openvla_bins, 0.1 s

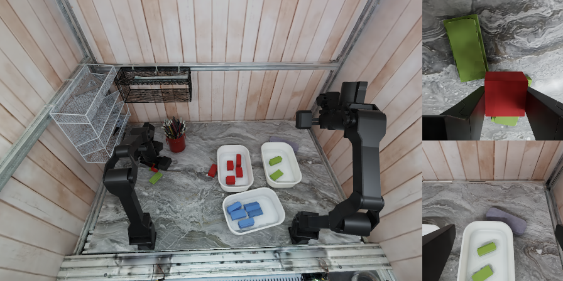R 372 -78 711, -3 -14 99, 100 -2 2, 86. L -277 132 962, 1 64 76, 94 27 -23, 26. Camera 875, 0 -64 -77

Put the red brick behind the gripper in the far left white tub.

128 128 128 128 128 128 255 149 130 119 127 128 128 0
